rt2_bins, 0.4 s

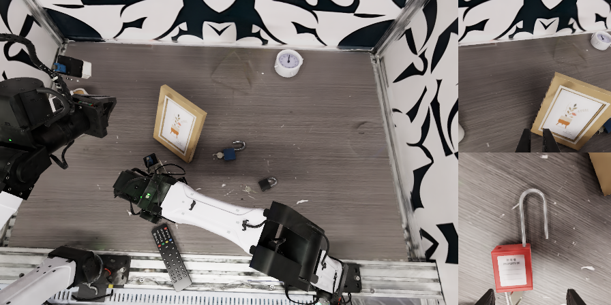R 190 100 57, 23 8 -97, 47 -88 4, 61. L 357 220 266, 78 -30 -56, -27 -95 13, 13. Camera 66 -47 777, 34 0 -94, 3 -100 1

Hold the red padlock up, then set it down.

0 128 130 127 128 127 131 90 128 128 128 128 128 128 224
